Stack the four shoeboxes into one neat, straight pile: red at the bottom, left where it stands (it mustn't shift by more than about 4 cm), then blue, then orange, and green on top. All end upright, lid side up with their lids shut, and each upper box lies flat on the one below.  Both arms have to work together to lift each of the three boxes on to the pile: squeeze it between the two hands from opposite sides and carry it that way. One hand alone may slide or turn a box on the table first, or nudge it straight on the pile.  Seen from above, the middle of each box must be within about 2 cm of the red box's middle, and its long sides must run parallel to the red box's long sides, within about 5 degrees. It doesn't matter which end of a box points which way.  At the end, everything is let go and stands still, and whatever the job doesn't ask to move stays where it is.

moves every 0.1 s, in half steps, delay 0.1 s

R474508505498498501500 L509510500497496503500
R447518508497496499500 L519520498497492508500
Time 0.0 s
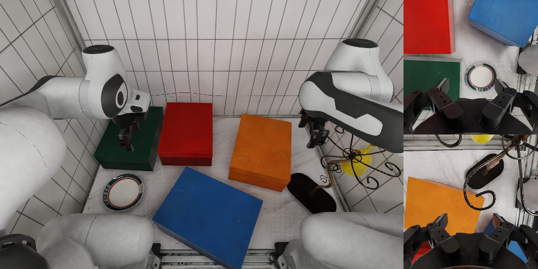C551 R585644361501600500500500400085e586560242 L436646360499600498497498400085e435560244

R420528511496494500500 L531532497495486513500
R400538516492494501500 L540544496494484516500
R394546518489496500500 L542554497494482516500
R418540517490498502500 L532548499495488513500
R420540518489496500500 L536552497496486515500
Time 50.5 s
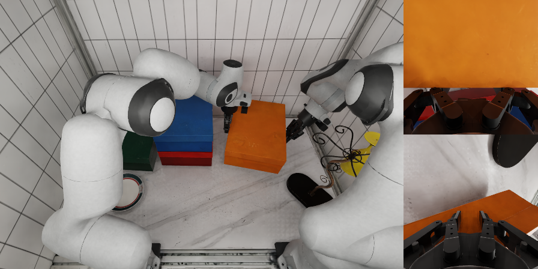C551 R592693399445580476480459411036e598568325 L528686415504600501478502403081e457575330

R422352537500488511500 L568372472491490484500
R418352536500486511500 L564374472493490484500
R413356536499486512500 L560376471493490484500
R409360536499484512500 L556378473493488484500
R403364534499484512500 L552380475491488484500
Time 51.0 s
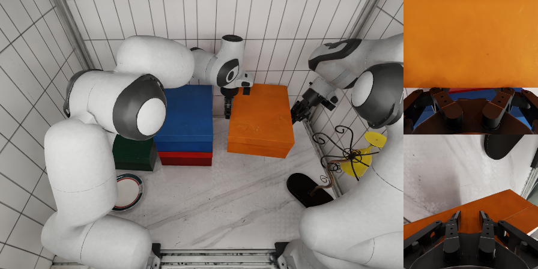C551 R592670405446580473486460410036e596564320 L526663416505600501485502401081e454568323

R397366535498484510500 L546380475491490484500
R394368532498484510500 L543382479492490482500
R400402522498488510500 L551416477493494484500
R393408519498488510500 L545422478493494484500
R387410517498488510500 L540422476492494482500
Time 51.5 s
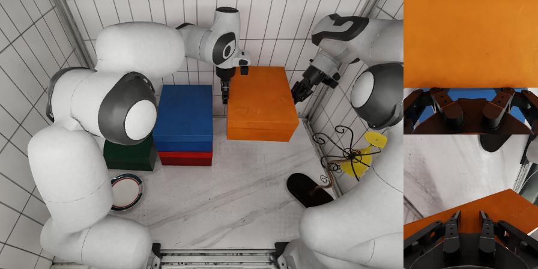C551 R587650411448580470492460409036e595564320 L521644417506600501492502400081e450564317

R370412514498488510500 L524424476492496482500
R357414513498488510500 L511424480494496481500
R370436507498490510500 L523444479494500481500
R358454501497494512500 L514460478494502481500
R349466495497496512500 L506476478494504481500
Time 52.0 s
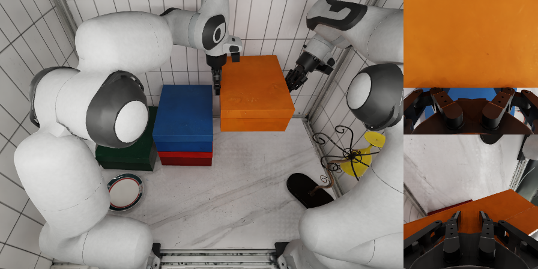C551 R578638415450580468496461408036e593564320 L512633418508600500496501400081e447561313

R354474492497498512500 L511486475494504481500
R342474493498498514500 L497488477496504482500
R362474493500500515500 L516488477496502482500
R352474496500500515500 L508486479497502484500
R360474494500502515500 L515486480499504483500
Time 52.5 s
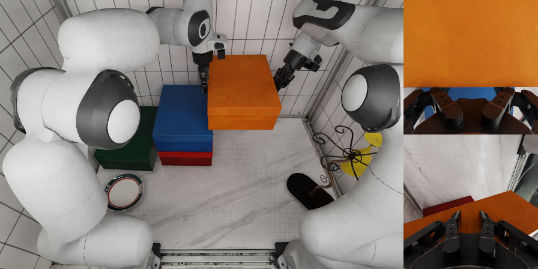C551 R566637415452581466497460409036e590564320 L500632418509600498497499400081e444559310

R345474496500502515500 L501488482498504481500
R333474497501502517500 L489488485498504481500
R352474496501502517500 L508488483498504481500
R362476495501500517500 L519488483499504483500
R359478497498500516500 L517488484499504483500
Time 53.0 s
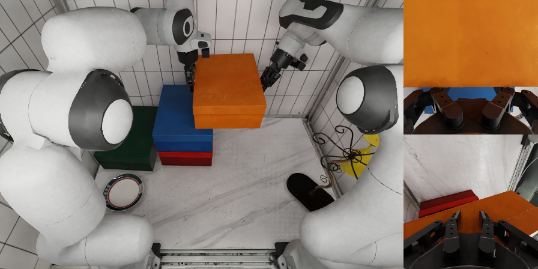C551 R553637416452581466497460408036e587564321 L487631419510599498497498400081e441558307

R345478501498500516500 L503488488499502483500
R358478501498502516500 L516488486498502481500
R361480502498500516500 L520488487498502481500
R356482505498500516500 L513490490498502481500
R341484511499500518500 L499492494499500483500
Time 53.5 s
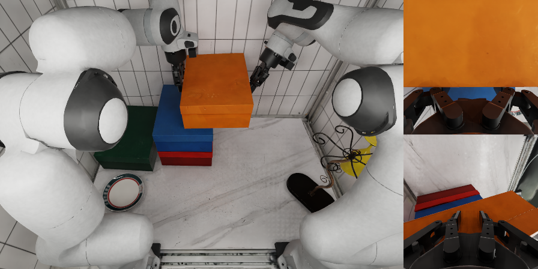C551 R543636416452581467497461408036e585564321 L477632420511599498497498400081e439557305

R355484509497500519500 L514490492499500483500
R362486509497500517500 L520490491499502483500
R356490507497500517500 L516494493498502481500
R343492511497500517500 L503498497498502481500
R356490507498500516500 L515496495498502481500
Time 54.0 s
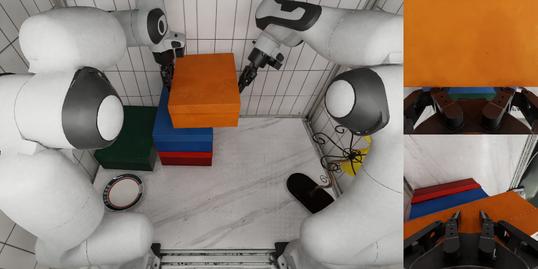C551 R532637418451581467497461408036e582565323 L465633421512599497497498400081e437557305

R363488506498500516500 L522496495499502483500
R366492504498502516500 L524498496499502483500
R367492506498502516500 L525500498499504483500
R366494504498502516500 L525504498499504483500
R369494505498502516500 L528504499499504483500
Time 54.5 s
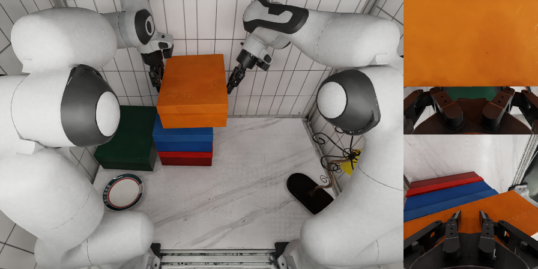C551 R521639420451581467498461408036e580567326 L455634422513599497498497400081e436557305

R375492505498502516500 L535504500499504483500
R384490505498504516500 L544504500499504483500
R391488507498504516500 L551504502501506482500
R396486507498504516500 L554506503501506482500
R398486506498506516500 L556506504499506483500
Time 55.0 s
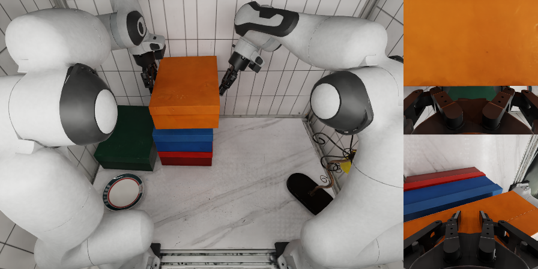C551 R515641420451581466498461408036e578569328 L449635422514599497498497400081e434557305

R396486507498506516500 L554506503499506483500
R398486506498506516500 L554506504499506483500
R401484504498506516500 L561504504499506483500
R406484505498504516500 L564502502499506483500
R410482505498504516500 L569500502499506483500
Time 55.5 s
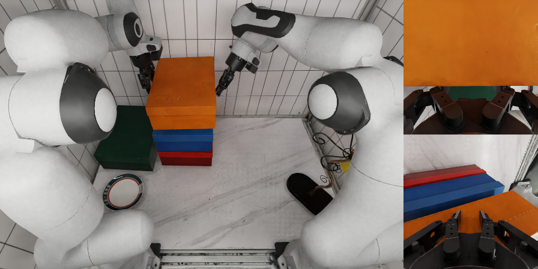C551 R512642420451580466498460408036e577570329 L446637423514599497498497400081e434557306

R412480504498504516500 L571498502499506483500
R414480503498504516500 L572498501499506483500
R414480503498504516500 L572498501499506483500
R414480503498504516500 L572498501499506483500
R414480503498504516500 L572498501499506483500
R413496501501506517500 L572510501502508484500
R413510497504508518500 L572522501503508488500
R413512497504508520500 L572522499503508488500
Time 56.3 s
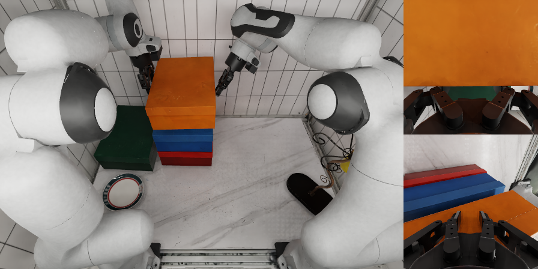C551 R512643421451580467498461408036e577570329 L445637423514599497498498400081e434557306

R414520492504508520500 L572526494501510488500
R414518488504506520500 L573522492501510488500
R415508490504506520500 L575516491501510488500
R422502491504506518500 L570514491500508491500
R426496491503506516500 L567510492500508491500
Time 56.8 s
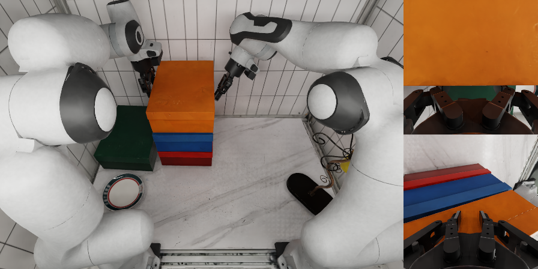C551 R511649421449580468498462408036e577570329 L445642424514599500497500400081e434557306

R431494491502506514500 L564508491499508492500
R436494493502506514500 L560508491499508492500
R440496494502504514500 L556508493499506492500
R440496494503504512500 L554508494499506494500
R441496495503504512500 L554508494499506494500
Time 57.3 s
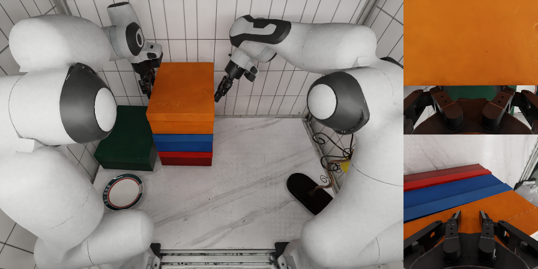C551 R511650420449580468497461408036e577570329 L445643424514599500497500400081e434557306

R441494495504504514500 L554506494499506494500
R441494495504504514500 L554504494499506494500
R441494495504504514500 L554504494498506495500
R441492495503504512500 L554502494498506495500
R441492495503504512500 L554502494498506495500
R441492495503504512500 L554502494498506495500
R441492495503504512500 L554502494498506495500
R471496498501504508500 L529502496498504496500
R502498499502502504500 L502500499499502498500
hold
R513500501501502502500 L491500500
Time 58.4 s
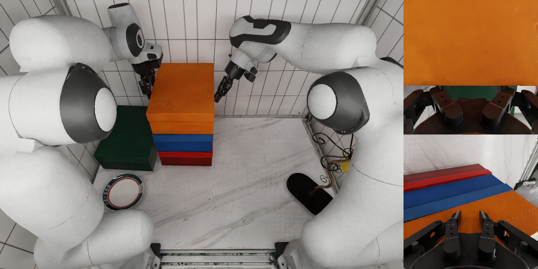C551 R511651420449580468497462408036e577570329 L445643424513599500497500400081e434557306

R524500500500500500500 L481500502500500500500
R533474494507496501500 L460500503504506500500
R537448486517490503500 L440498503510514502500
R534424474528484505500 L425500503512524503495
R531410460537482504500 L419500499515530504495
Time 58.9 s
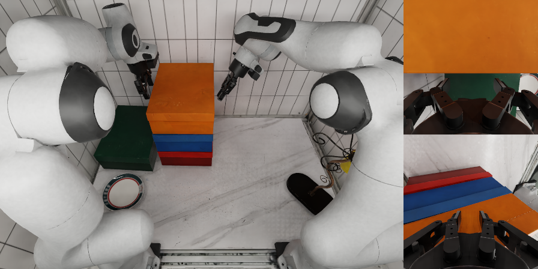C551 R516647422448580470499465407036e578569327 L439644425513599502495503400081e433557306

R525418452536482502500 L429498492513530505500
R507426442539482500500 L439500490516534506500
R492434438543480498500 L447500489516538506500
R487458447537484499500 L463500486513532505500
R470468441536482497500 L473502484511532506500
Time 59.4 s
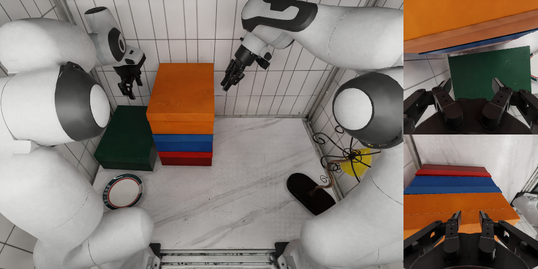C551 R518630416449584482510485402036e580560312 L425645427511599509477511403076e431557305

R457476438538482496500 L480504485511532504500
R455484443536482497500 L487504486511530504500
R445488439535484495500 L492508486510530502493
R439490437535484495500 L499508487510530502493
R433492438537484495500 L503510488510532502493
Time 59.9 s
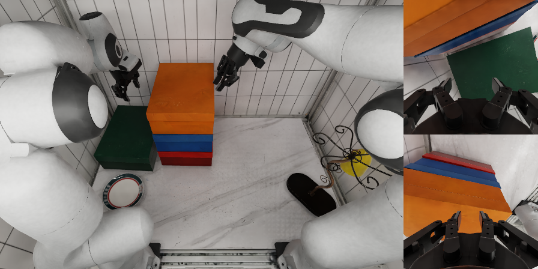C551 R509623407452587494520505402036e579555298 L421648426510599513460516410073e431556303

R454498450529488496500 L507504486507524501500
R452500451526488495504 L511504486506524499500
R450504452528488494500 L516506486508524499500
R437504451530486493500 L519508489508528499500
R446506456526488495500 L521506488507522497500
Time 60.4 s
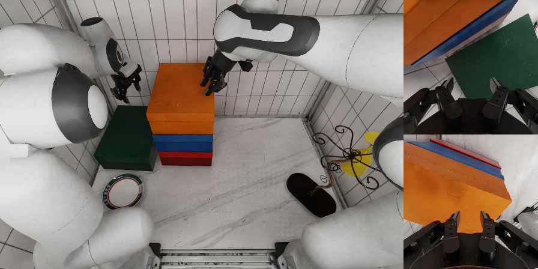C551 R497621399455589505529519406040e578553289 L421650426509598515447518417069e431556303

R442506453524488496500 L524506489507524497494
R440506454526488495500 L527506492507526497494
R433506453528488494500 L530510493510528498494
R445506459523490497500 L527506492507522497500
R439508457522490495505 L524510494507524497500
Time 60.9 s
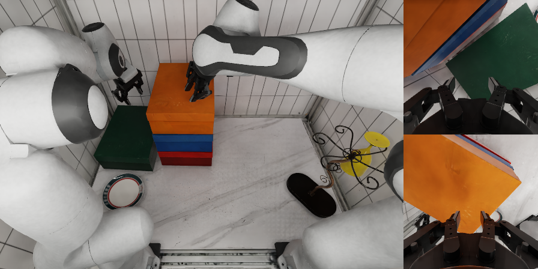C551 R484621391457589514539532414040e576552284 L422653426510598517436520426063e431556303

R438510458524490494505 L523510497509526496500
R429512457525488493500 L522514501510530498500
R439512461520492496500 L520512500509524496500
R435518463518490496500 L519516503509526496492
R429522468518486496500 L517518508510528498492
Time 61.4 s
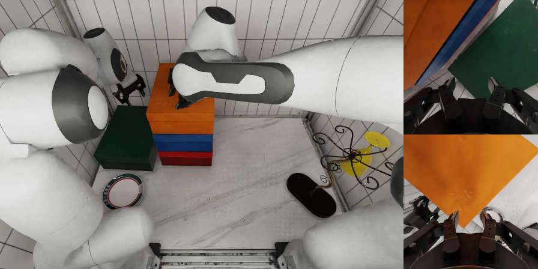C551 R471622383460589522549541423044e575553283 L424656426512597520426522436062e431556303

R418528468521484497500 L515524513512530497493
R428528475517486499500 L515522513510526498500
R421534476514484498505 L511526519511526495495
R419538479514482498505 L506528524512528497495
R408540480514478498505 L503532527514532496495
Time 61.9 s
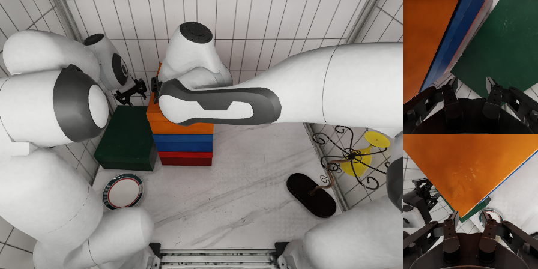C551 R460625378462588529559547435047e572553285 L424659428515596524417525450052e431557304

R418532484511482500500 L502528523512526497500
R416540487509482500500 L500530529510526498500
R415548490511480500500 L500530535509528500500
R410558489511476500500 L499530542512530501500
R421552489507482501500 L501524541509524500500
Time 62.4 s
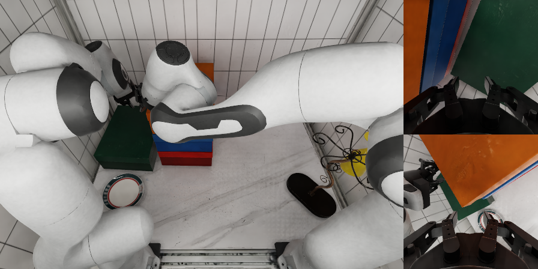C551 R448631375462587532570550448050e568555292 L422665431517595527410526466049e429558308

R424562487506482499500 L502524549506522504493
R427568489508482499500 L502526554503524507493
R425578485510480498500 L503528560503526512494
R435566487507486501500 L502524554502522510500
R440574487509486500505 L503526556499520513500
